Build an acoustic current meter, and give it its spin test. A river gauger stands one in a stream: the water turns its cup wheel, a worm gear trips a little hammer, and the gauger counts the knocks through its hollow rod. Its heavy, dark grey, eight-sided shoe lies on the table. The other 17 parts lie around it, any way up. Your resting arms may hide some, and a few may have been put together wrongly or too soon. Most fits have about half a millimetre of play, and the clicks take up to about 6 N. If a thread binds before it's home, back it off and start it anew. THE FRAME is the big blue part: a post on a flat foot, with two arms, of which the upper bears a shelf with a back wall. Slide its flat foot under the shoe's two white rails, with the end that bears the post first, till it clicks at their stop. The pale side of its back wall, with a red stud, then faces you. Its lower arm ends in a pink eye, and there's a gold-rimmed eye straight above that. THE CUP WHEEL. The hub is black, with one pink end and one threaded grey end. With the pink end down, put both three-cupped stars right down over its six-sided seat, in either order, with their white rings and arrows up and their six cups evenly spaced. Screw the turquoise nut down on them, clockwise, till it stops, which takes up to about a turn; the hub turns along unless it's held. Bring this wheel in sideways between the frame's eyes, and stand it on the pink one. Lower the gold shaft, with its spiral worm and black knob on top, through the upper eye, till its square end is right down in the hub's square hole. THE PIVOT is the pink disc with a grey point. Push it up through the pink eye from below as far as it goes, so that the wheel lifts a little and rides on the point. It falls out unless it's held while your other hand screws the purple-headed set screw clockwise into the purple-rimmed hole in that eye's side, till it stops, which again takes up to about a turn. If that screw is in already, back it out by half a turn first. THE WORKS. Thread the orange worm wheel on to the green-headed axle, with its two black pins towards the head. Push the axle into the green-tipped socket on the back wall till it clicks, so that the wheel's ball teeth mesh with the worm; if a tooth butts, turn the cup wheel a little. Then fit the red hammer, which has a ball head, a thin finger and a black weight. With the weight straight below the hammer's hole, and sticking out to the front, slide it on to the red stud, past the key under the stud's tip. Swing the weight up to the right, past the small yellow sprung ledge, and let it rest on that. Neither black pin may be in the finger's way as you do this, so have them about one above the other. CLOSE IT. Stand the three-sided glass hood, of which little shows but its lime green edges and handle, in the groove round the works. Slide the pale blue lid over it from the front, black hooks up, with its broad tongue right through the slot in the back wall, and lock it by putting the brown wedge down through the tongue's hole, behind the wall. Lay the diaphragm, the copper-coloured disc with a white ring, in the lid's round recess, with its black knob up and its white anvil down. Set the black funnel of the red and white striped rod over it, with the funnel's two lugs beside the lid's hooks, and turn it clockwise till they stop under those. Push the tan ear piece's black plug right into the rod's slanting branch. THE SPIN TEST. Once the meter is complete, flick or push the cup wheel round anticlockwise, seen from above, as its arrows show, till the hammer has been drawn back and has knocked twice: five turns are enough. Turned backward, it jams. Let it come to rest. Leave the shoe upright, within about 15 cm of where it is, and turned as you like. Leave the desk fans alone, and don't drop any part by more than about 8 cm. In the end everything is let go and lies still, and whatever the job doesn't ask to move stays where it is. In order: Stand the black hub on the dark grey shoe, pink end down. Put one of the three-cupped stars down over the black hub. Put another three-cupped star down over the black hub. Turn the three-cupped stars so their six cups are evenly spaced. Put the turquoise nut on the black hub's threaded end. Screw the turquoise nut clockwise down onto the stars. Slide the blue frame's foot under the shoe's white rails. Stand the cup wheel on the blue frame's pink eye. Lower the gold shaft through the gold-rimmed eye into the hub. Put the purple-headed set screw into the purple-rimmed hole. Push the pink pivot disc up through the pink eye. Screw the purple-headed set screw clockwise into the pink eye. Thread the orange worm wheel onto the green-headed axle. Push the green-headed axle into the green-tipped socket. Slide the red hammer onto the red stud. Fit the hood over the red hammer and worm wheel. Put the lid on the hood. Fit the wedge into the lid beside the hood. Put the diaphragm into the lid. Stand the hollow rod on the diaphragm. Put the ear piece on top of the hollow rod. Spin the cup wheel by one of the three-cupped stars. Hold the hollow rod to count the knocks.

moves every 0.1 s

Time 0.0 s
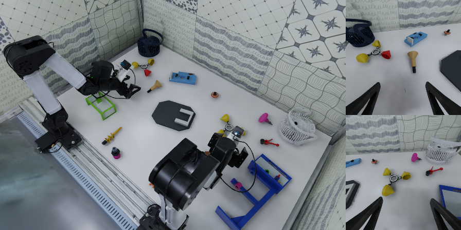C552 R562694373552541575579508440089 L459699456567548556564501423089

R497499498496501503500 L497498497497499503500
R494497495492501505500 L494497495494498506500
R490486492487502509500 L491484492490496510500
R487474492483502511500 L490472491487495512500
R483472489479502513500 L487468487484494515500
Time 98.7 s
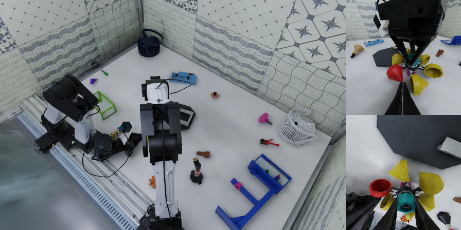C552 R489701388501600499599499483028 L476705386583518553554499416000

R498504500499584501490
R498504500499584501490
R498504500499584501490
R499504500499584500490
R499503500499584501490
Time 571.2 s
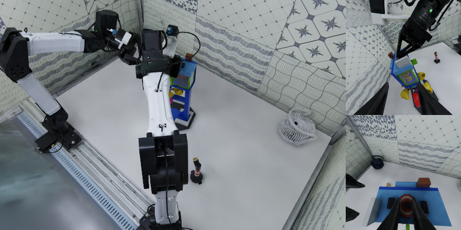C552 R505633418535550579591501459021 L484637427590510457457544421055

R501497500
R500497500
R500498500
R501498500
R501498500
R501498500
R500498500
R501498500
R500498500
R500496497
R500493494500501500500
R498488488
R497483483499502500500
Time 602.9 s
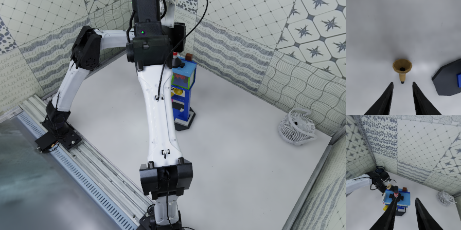C552 R507593402537536586593490464033 L480704461508600501564496423037

L494505495499500505500
L495505496499500505500
L496505496499500504500
L497504498500500503500
L497502499
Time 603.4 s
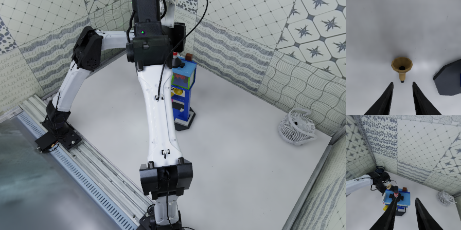C552 R507593402537536586593490464033 L479705459504600500564497423037

hold
hold
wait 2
L501507500
L502513502502500500500
L502518502
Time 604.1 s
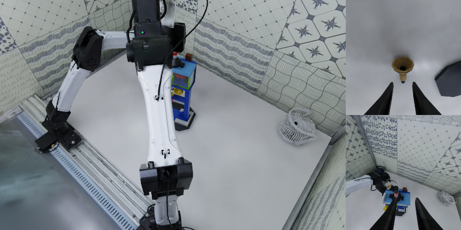C552 R507593402537536586593490464033 L478706459503600501564499423037

L503521502
L504519502
L505515502503500498500
L505512502
L505510502502500499500
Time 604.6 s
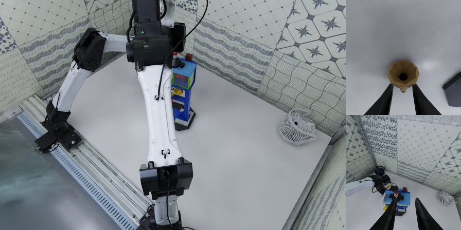C552 R507593402537536586593490464033 L478712459502600502564500423037

L505509503
L505508503
L503508501
L500507500500500500500
L500506500
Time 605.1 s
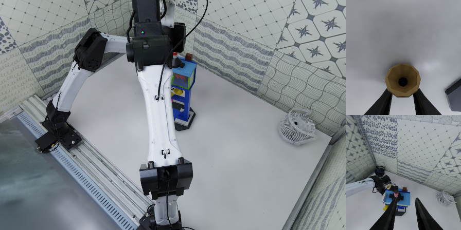C552 R507594402537536586593490464033 L478714459501600502564500423037

L501504500
L501503501
L501504501
L501504501
L502503500
L501503501
L501502500
L501502500
L501502500
L501502500
L501502500
L501502500
L501502500
L501502500
L501502500
L501502500
L502503501499501499500
L502503501
L502503501
L502503501
L502503501
L502503501
L502503502
L502503502
L502503501
L502503501
L502503502
L502503502
L502503501
L502503501
L502503502
L502503502500501499464
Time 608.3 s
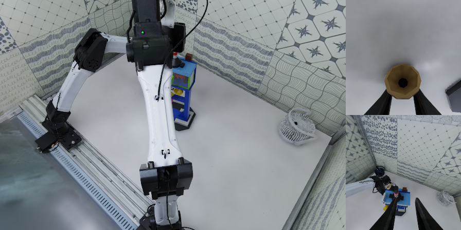C552 R507594402537536586593490464033 L478714459502600502564501423027

L502503502500501499464
L500503500499501500484
L499503500499501500484
L499503499499501500484
L499503499
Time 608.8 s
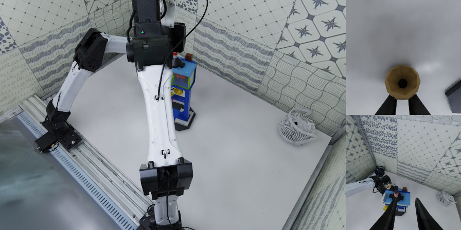C552 R507594402537536586593490464033 L479714460503600503564500423017

L499503499
L499503500
L499503500
L499503500
L499503499
L499503499
L500503499
L499503499
L500503499
L500503499
L500503499
L499503499
L499496498
L499489498
L501478498500499499490
L502466499500499497490
L504450504504498491490
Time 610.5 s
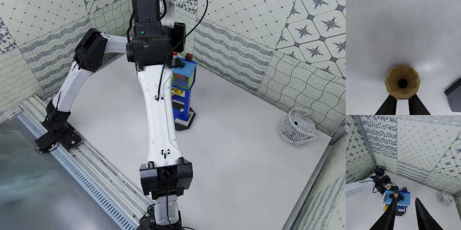C552 R507594402537536586593490464033 L479714459503600502563500422017

L506435510509496484490
L508418512513496477490
L509422513513496479490
L512417516515496476490
L511419514515496476490
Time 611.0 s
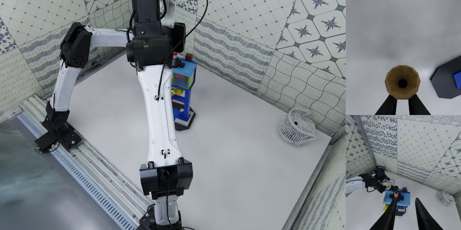C552 R507594402537536586593490464033 L481699461520597511564496423017

L507417510515496475490
L507426510513496479490
L509421511514496477490
L509418511515496475490
L506412509516496473490
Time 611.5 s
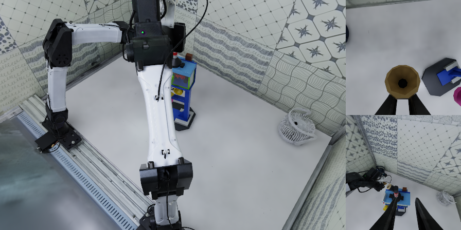C552 R507594402537536586593490464033 L482683462538589523564492424017

L506422509514497477490
L507416510515497475490
L506415509515497474490
L503428507513497479490
L503418507514497476490
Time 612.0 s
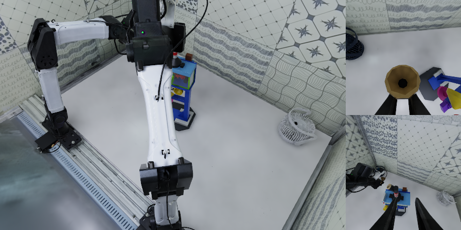C552 R507594402537536586593490464033 L485667465555577534563489423017

L505412503515497473490
L502423501513497477490
L503416497513498474490
L504414487512498471490
L502426487509498475490
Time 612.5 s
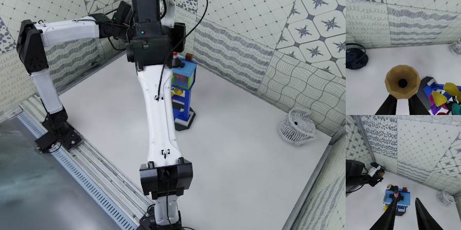C552 R507594402537536586593490464033 L487653465567561542562484424017

L503421478509499472490
L502417474509498469490
L499428478507498474490
L496421477508497471490
L495429488507496476490
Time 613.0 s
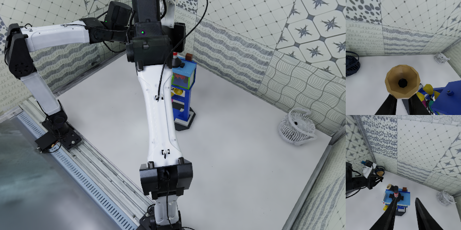C552 R507594402537536586593490464034 L489642456579545543557473423017

L493428480507496473490
L493420474507496469490
L491428478506496473490
L489419477506496470490
L488429488506495475490
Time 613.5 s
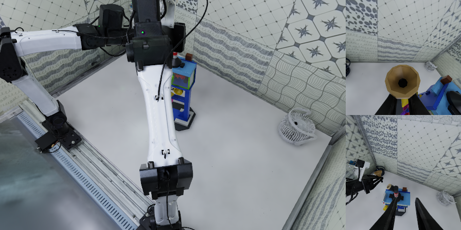C552 R507594402537536586593490464034 L491631448585528544552464423017

L487427480506496472490
L487422474506496469490
L485428478505497472490
L483421476505496469490
L481430487504495474490
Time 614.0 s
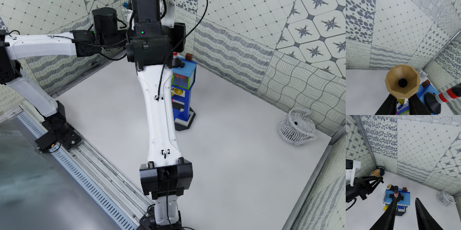C552 R507594402537536586593490464034 L493622440589509545544456422017

L481427479504496471490
L480422474504496468490
L479429479504496472490
L479427478503497470490
L479426478503496468490
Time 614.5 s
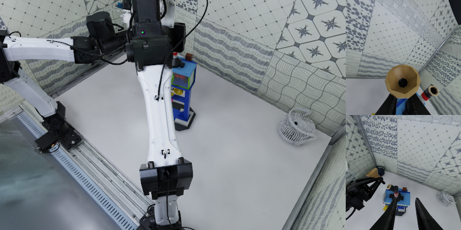C552 R507594402537536586593490464034 L495611432588490546536451421017

L482434476502497470490
L483443480502497474490
L484455490502496479490
L484462494502496484490
L485467495501497487490
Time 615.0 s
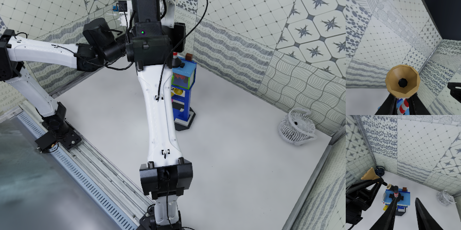C552 R507594402537536586593490464034 L497604425585474546527447420017

L485469496501498489490
L486473497501499491490
L488477497501500493490
L488477496501500493490
L487475496501500493490
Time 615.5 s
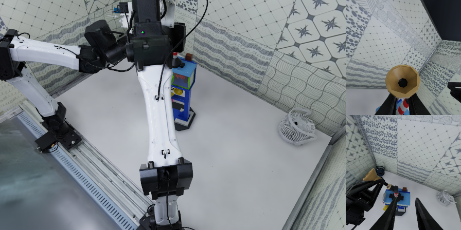C552 R507594402537536586593490464034 L498605424585474546527446420017

L486473496501500492490
L485472497501500492490
L485472497501500492490
L485472497501500492490
L485473497501500493490
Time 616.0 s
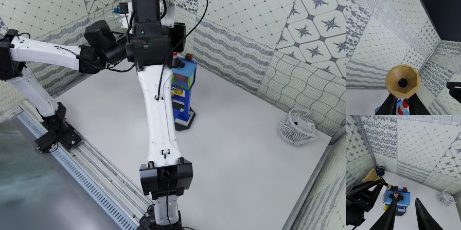C552 R507594402537536586593490464034 L497604424585473546526446420017

L486474498501499493490
L488478499501499494490
L493485500500499496490
L498493501
hold
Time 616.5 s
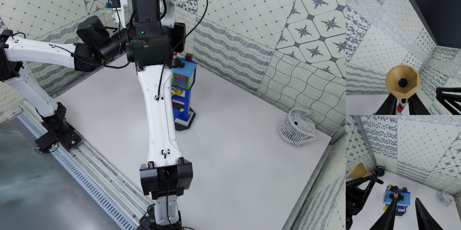C552 R507594402537536586593490464034 L494597423582467546523445419017

L501502501
L502503500
L502504500
L502503500
L502503500
L502503500
L502503500
L502503500
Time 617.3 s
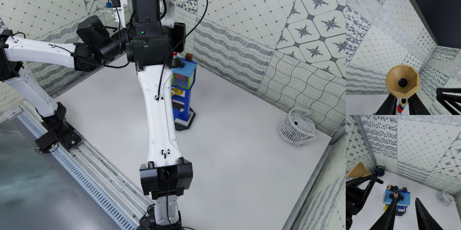C552 R507594402537536586593490464034 L494597423582467546523445420017

L501502500
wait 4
L502503499
L504505499499501500490
L506507498499502501490
L507508498
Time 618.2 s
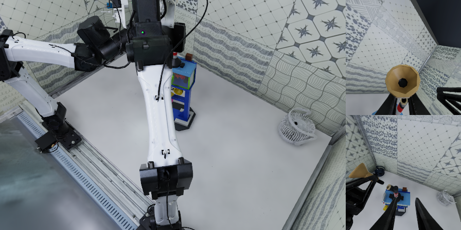C552 R507594402537536586593490464034 L494598423583468546523445420017

L508509497
L507508497
L506507497
L505506498
L504505498
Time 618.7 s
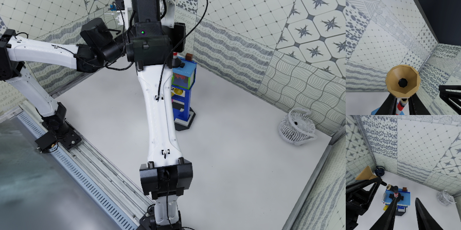C552 R507594402537536586593490464034 L496600422584470545524445420017

L503503498
L502503499
L501502499
L501502500
L501502500
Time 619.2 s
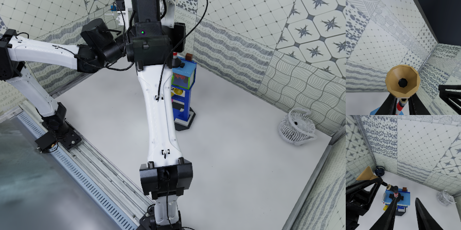C552 R507594402537536586593490464034 L497600422584469545523445420017

L501503500
L501504500
L501504500
L501504500
L501503500
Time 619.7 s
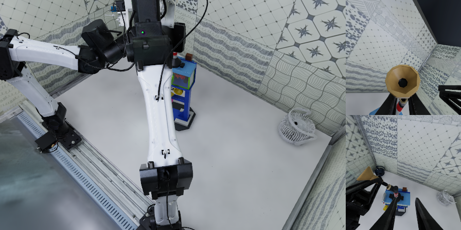C552 R507594402537536586593490464034 L497600422583468545522445420017

L501502500
L501502500
hold
hold
hold
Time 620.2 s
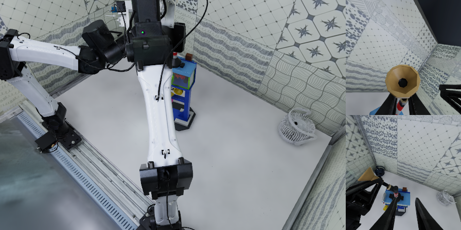C552 R507594402537536586593490464034 L497601422584469545523445420017

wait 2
L500501499
L501502498
L502503498
L503503497
L503503497
L504505497
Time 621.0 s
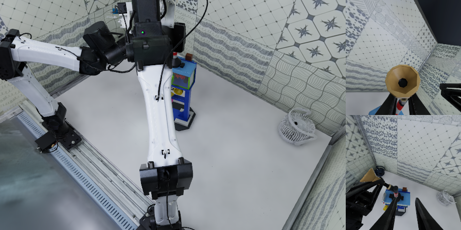C552 R507594402537536586593490464034 L498602422584468545522445420017

L503505498
L503504498
L502502498
L501502499
hold
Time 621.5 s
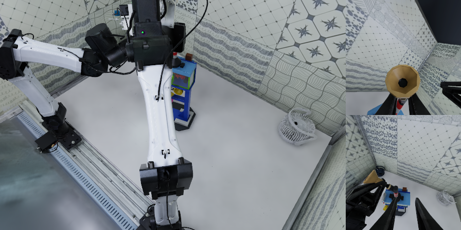C552 R507594402537536586593490464034 L499603421584468544522445420017

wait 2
L501502499
L503504498
L504505498
L505506499
L504505499
L504505499
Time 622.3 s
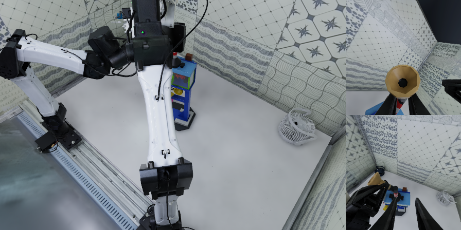C552 R507594402537536586593490464034 L501605420584468544521444420017

L502504499
L502503499
L502504500
L502503500
L502504500
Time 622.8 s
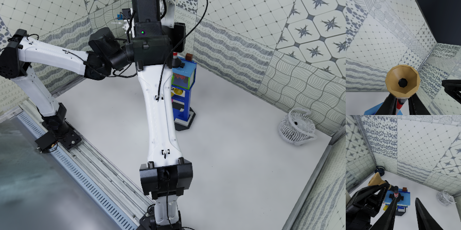C552 R507594402537536586593490464034 L501605420583467545521444420017

L501503500
L501503500
L501503500
L501503500
L501503500
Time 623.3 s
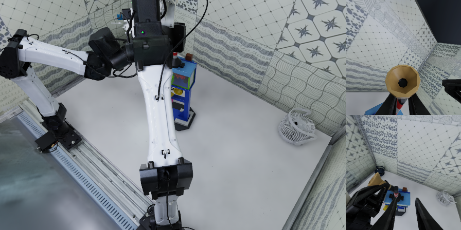C552 R507594402537536586593490464034 L501605420583468545522445420017

L501503500
L501503500
L501503500
L501502500
L500502500
L500502500499500501516
L500502500499500501516
L500501500499500501513
L499498501
L498495501
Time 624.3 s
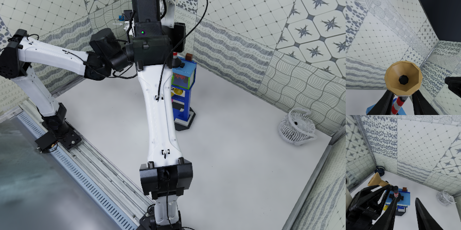C552 R507594402537536586593490464034 L501607420584470545524445420032

L498494501
L498494501
L498495501
L498495501
L498495501
L498495501
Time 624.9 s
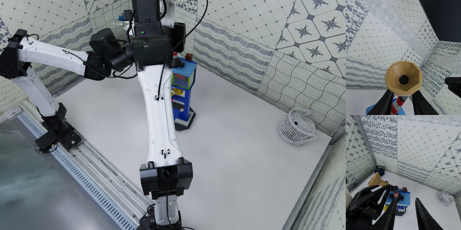C552 R507594402537536586593490464034 L501607420584470545523444420032

L498495501
L498495501
L498496501
L498497501
L499497501
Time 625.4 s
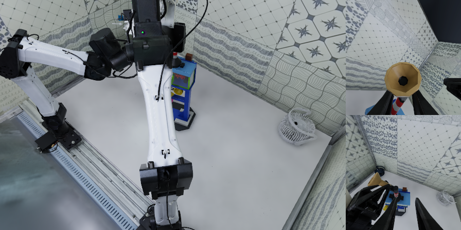C552 R507594402537536586593490464034 L501606420584469545523444420032

L499498500
L499498500
L499498500
L499498500
hold
hold
L499498501
L499498500
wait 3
L496497500
L493496499501500498500
L489498497
L487503495
L486510493
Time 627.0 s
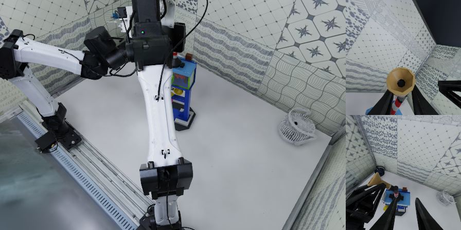C552 R507594402537536586593490464034 L497603420582466545521443420032

L488513491
L491513490501500503500
L493513492501499503500
L495512493501499503500
L496514494501500503500
